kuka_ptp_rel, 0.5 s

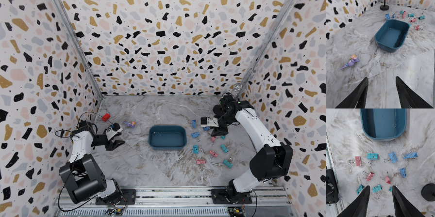R joints 6 93 86 -78 -16 -79, 296 -222 180, 5 29 -96, 100 -9 3, 44. L joints 28 82 56 -63 53 88, 265 296 153, 39 -70 -59, -87 -49 0, 60. Camera -123 74 891, 64 -2 -77, -1 -100 2

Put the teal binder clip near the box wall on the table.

R: PTP_REL {A1 -0.10, A2 0.26, A3 0.31, A4 -0.23, A5 -0.14, A6 -0.21}
R: GRIP(44.3)
L: GRIP(60.0)
